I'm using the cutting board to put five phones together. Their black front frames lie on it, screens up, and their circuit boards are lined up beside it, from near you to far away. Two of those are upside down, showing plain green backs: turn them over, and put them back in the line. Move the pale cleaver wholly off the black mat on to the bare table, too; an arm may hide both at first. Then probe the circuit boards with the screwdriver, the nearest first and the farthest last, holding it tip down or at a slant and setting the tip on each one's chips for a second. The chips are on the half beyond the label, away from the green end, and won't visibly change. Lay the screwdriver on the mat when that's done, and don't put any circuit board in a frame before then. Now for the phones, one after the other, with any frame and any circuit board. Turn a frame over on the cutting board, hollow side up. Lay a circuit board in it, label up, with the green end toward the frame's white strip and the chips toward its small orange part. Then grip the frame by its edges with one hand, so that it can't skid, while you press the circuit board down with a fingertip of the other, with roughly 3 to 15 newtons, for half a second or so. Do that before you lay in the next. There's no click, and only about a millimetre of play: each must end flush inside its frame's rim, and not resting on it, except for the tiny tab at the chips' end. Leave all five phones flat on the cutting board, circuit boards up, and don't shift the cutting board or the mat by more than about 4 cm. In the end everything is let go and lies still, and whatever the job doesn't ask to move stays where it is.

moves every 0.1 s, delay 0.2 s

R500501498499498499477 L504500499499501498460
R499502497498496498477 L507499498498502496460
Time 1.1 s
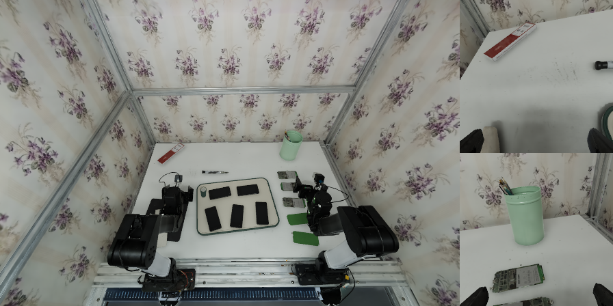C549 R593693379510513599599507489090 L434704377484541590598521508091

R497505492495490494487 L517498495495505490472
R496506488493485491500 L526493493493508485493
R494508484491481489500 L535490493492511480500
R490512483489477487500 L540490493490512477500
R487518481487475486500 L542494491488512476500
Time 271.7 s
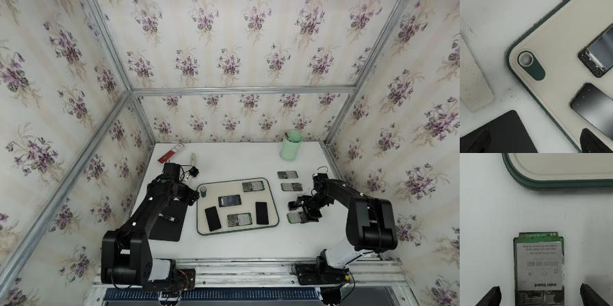C549 R580719343463593497488499599068 L454695361527587541583500445078

R498515499
R499514499
R499513498
R498512497
R498511497
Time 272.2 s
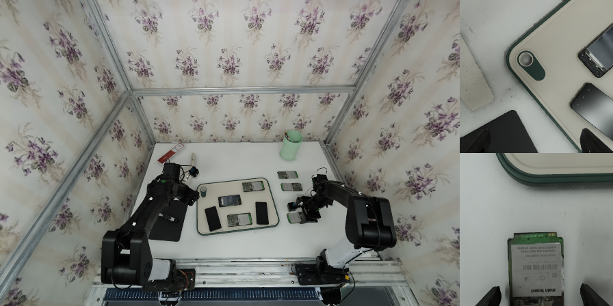C549 R581721344463593498488498599068 L454695361527587541583500445078

R498510497
R498510496
R498510496
R499508496498501500495
R499505499499500500495
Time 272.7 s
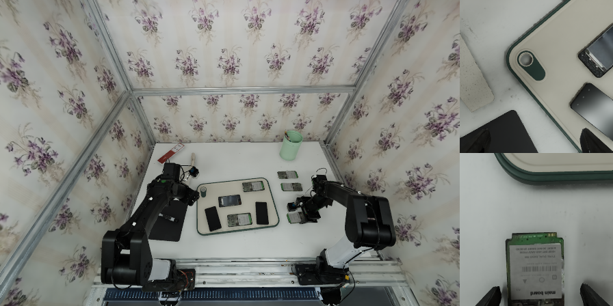C549 R580723343463593497489499599068 L454695361527587541583500445078

R500501501500500500492
R500500501500500500492
R500500501500500500492
R500500501500500499492
R500501501500500499492
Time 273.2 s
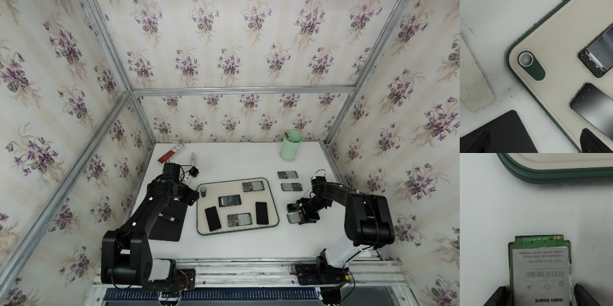C549 R580724343463593496489500599055 L454695361527587541583500445078

R501500501501499499492
R501500501500499499492
R501500501500499499495
R501500501501499499495
R501500501501499499506
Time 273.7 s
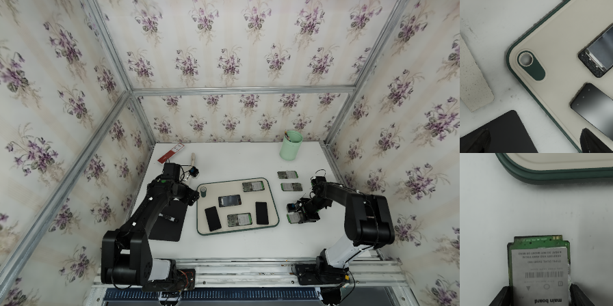C549 R580724343462593496490500599050 L454695361527587541583500445078

R501500501
R501500501
R501500500
R501492501
R501483500
R501464500
R500446499
R491447499
R483459495497500502500
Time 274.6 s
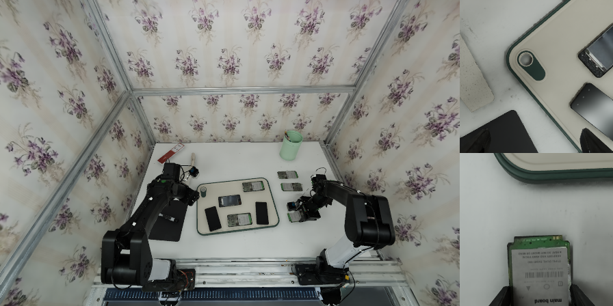C549 R581720345464593497489499599050 L454695361527587541583500445078

R469480492494501502500
R461490494494502503500
R458493500496504503500
R457494507497505503500
R456495514499506503500
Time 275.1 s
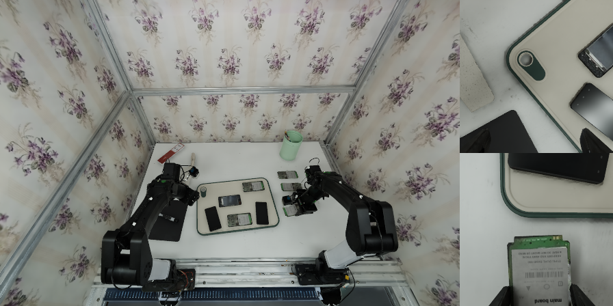C549 R572709346465594496484498599050 L454695361527587541583500445078

R454496516499506503500
R466495513500506503500
R467495513500506503500
R465495514500506503500
R457495515500505503500
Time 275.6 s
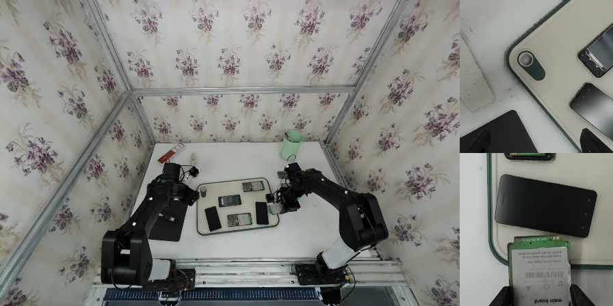C549 R555709349466594495485500599050 L454695361527587541583500445078

R465496513500505503500
R466495513500505503500
R464496514500505503500
R456496516500504503500
R466496513500504503500
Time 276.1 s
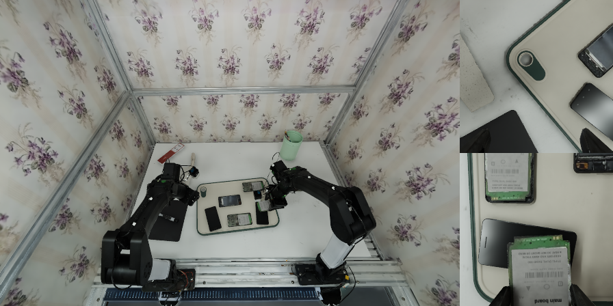C549 R542710353465594495485500599050 L454695361527587541583500445078

R467496513500504502500
R466495513500504502500
R457495515500503502500
R465496510499503502500
R467497510499504502500
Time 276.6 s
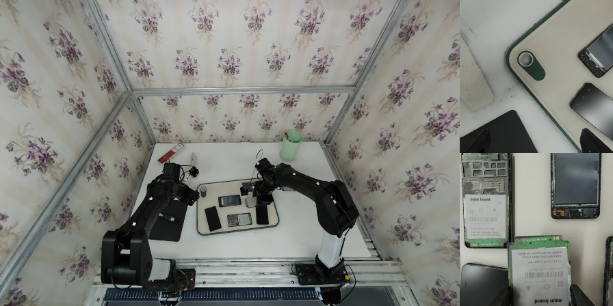C549 R525710358464593496485499599050 L454695361527587541583500445078

R468497511498504502500
R464497512499503502500
R467498509498503501500
R475501505498503501500
R482503505498503501500
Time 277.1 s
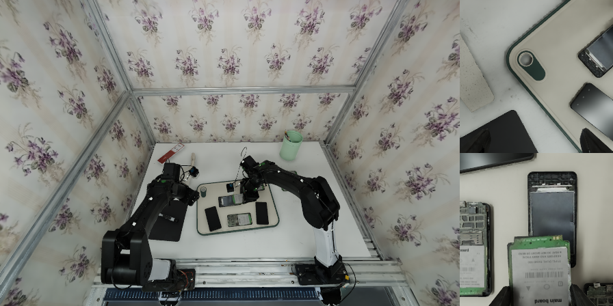C549 R510711363463593496485498599050 L454695361527587541583500445078

R486504504498503501500
R487504505498503501500
R488502505
R489500504
R493499503
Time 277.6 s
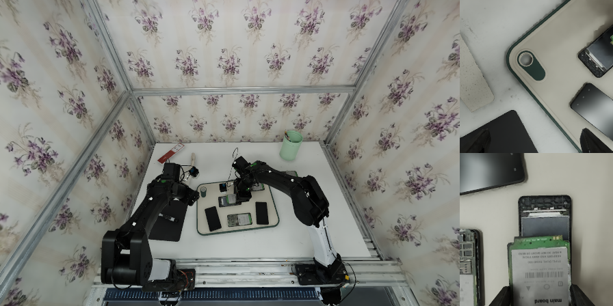C549 R505713364464593496487499599050 L454695361527587541583500445078

R495500503
R496503503
R496505503
R496504502
R496502502
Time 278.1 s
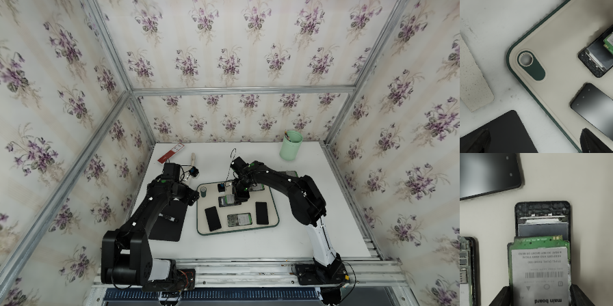C549 R504715364464593495487500599050 L454695361527587541583500445078

R496500502
R497500502
R498500502
R498500502
R498500501
hold
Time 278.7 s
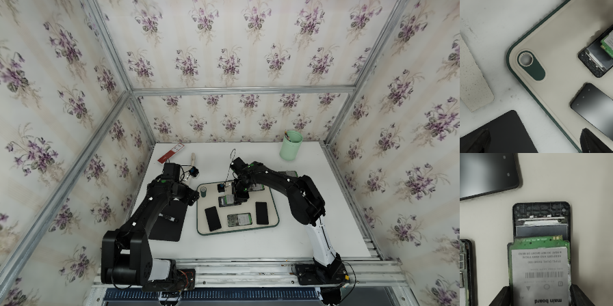C549 R503715364464593496488500599050 L454695361527587541583500445078

hold
hold
hold
hold
hold
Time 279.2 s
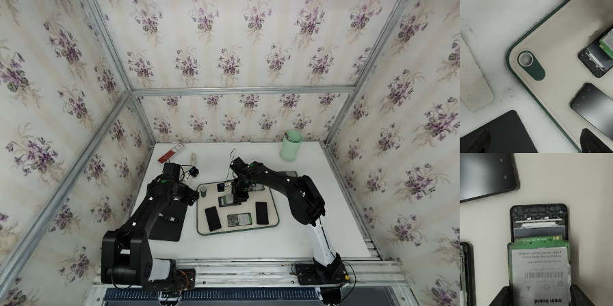C549 R503715365463593496489500599050 L454695361527587541583500445078

hold
hold
R495503500
R491505499
R488506500
R488501500
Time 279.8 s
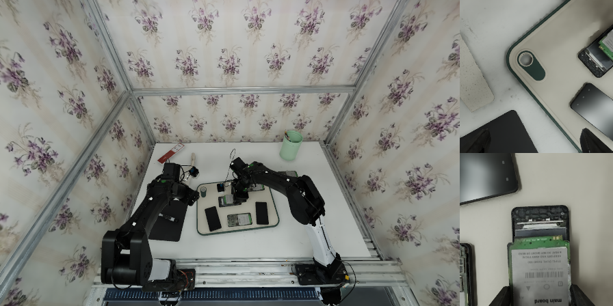C549 R502717364463593495489501599050 L454695361527587541583500445078

R487497501
R488496502
R487498503
R487500502
R487500501
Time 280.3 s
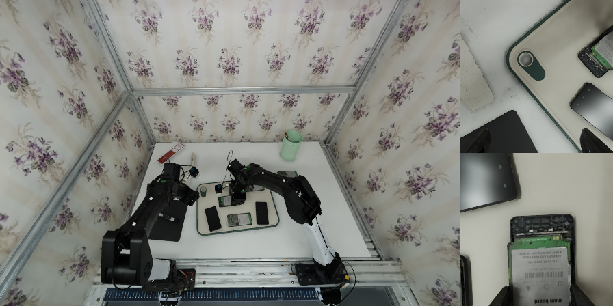C549 R500718364463593494489502599050 L454695361527587541583500445078

R490498501
R493497502
R495497502
R496497502
R496497502
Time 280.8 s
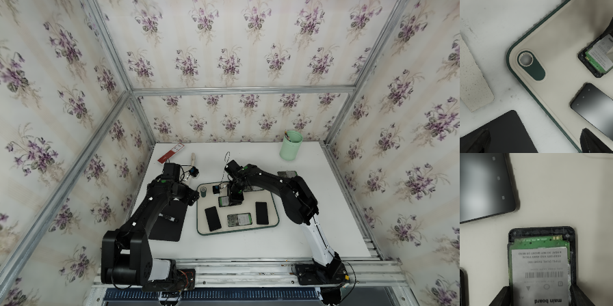C549 R497720364463593494489502599050 L454695361527587541583500445078

R496497502
R496497502
R497497502
R500499502
hold
R502501501
hold
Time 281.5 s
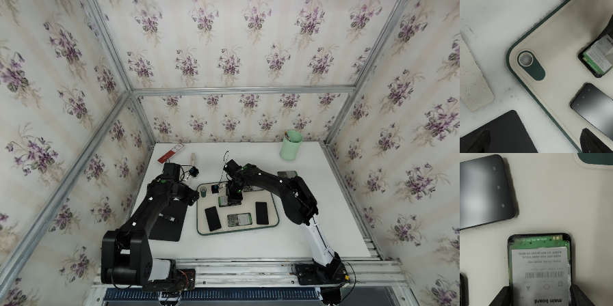C549 R496719364462592495488501599050 L454695361527587541583500445078

hold
hold
R501500500500499499519
R501501500500499499519
R501501500500499499512
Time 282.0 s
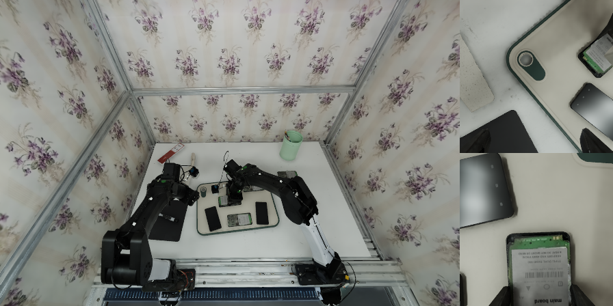C549 R496719364463593496489500599056 L454695361527587541583500445078

hold
hold
hold
hold
hold
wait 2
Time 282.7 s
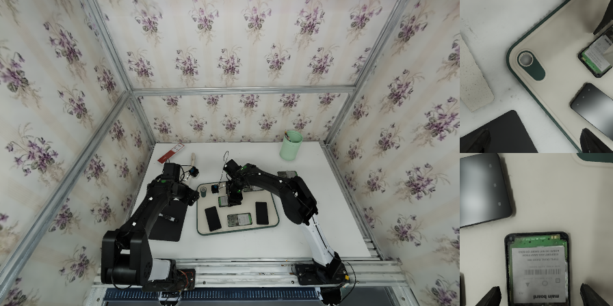C549 R496719365463593496488500599068 L454695361527587541583500445078

R502493500500500503508 L508504501498500498495
R504487500499500506508 L515507501496501497495
R508487500498500511505 L528513503493502494492
R512487499498500516500 L539517505490502491492
R513482503499500520500 L544516507490502489492
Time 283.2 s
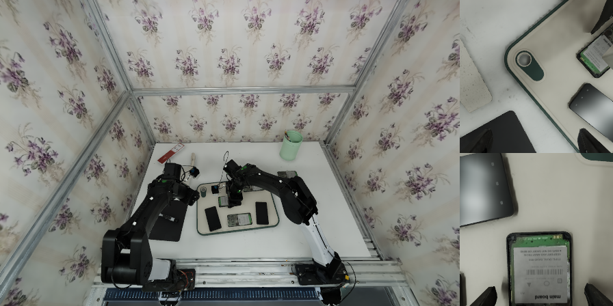C549 R496720364463593494487501599076 L455697361528588539583498444073

R510479506500500522500 L545512510491501489492
R506479506501499523500 L546510511491500488492
R504479504501499524500 L547511511491500488492
R502479503501499520500 L536508510493500490492
R502479503501499520500 L537509508492500490492
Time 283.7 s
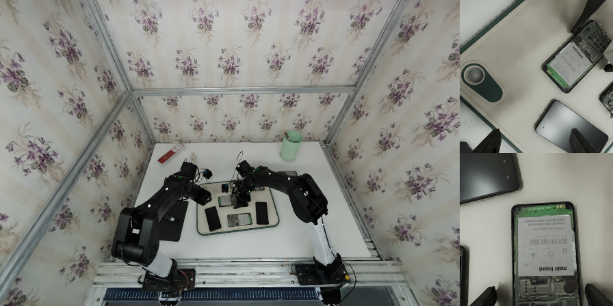C549 R503721364448585490489504599076 L471705361538589524579482441058

R502479503502498520500 L539509509492500490492
R504479501502498520500 L543511509491501489492
R504479502502499517500 L536510507492501491492
R502479502502499514500 L530508506493500492492
R500479501502499511500 L526505506494500493492
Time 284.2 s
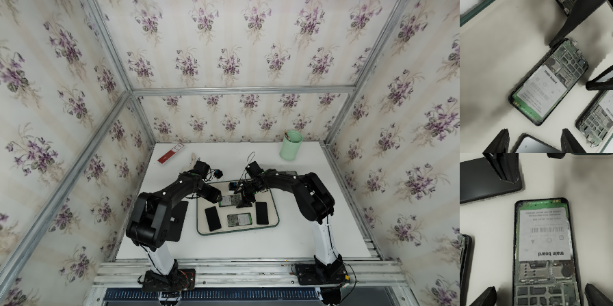C549 R506720364434574489488504599076 L485710362547587513575467442043

R499479500502499510500 L525504505495500493492
R499480500502499509500 L519503504496500495492
R500481500502499507500 L512502503497500496492
R500481500503499506500 L508500503498499497492
R500482500503500506500 L506500504499499498492
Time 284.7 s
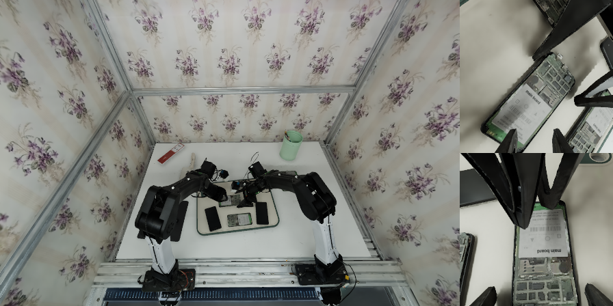C549 R507720365429569488488504599076 L492713363553585507572459444028

R500488500502500505500 L505500503499500498492
R499497501502500504500 L505501503499500499492
R499506501 L504501502499500499492
R500511499 L503501501499500499494
R500512499 L502500500500500500495
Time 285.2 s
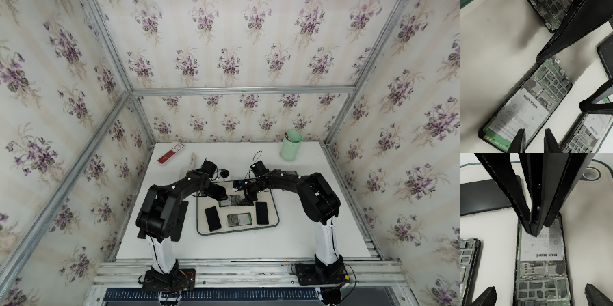C549 R506716365425566490487500599076 L493713364554584507572458445013

R501514500 L501500500500500500495
R501517499 L501500500500500500495
R501517499497500498500
R502517498497500498500
R502517498496500498500
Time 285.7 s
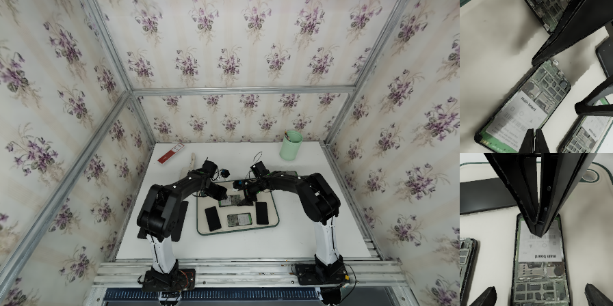C549 R506716365424565491487498599076 L494713364555584506572457445000

R502517498496501498500 L500500500500500500506
R502517498496501498500
R502517498496501498500
R502516497496501498500
R502510498497500498495
R501504499499500499495
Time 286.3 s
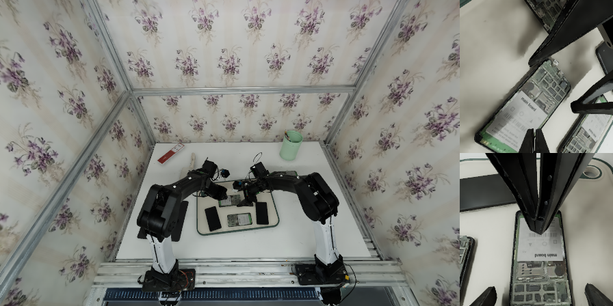C549 R506720365425565490487500599076 L494713364555584506572457445000

R500500500500500499492
R500499500500500499492
R500499500500500499492
R500499500500500500492
R500499500500500500492
